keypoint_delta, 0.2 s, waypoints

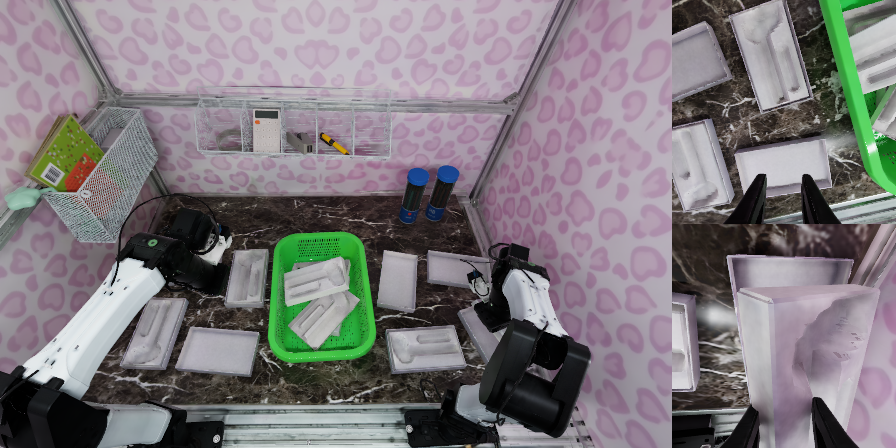R 406 774 326, 25 97 -4, 92 -22 31, 34. L -267 669 380, 8 95 31, 97 1 -26, 26. Camera 876, 1 77 64, 100 -1 0

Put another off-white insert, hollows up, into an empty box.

R499505499528493514465508493 L500500500504499499495499501
